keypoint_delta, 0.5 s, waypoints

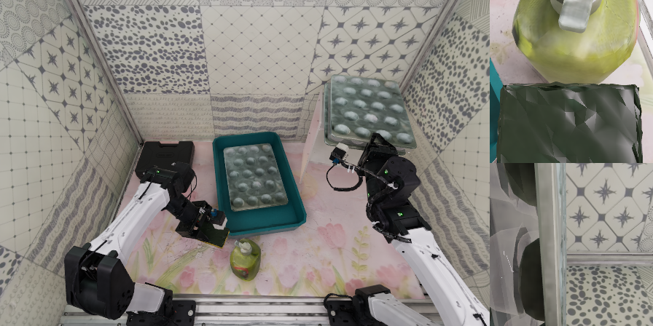R 362 484 479, 23 -2 97, -1 -100 -1, 37. L -105 696 305, 54 82 -19, -33 -1 -94, 51. Camera 884, 0 77 64, 100 0 0

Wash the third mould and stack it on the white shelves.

R499512485497495500497504500 L500500500501500504498500496
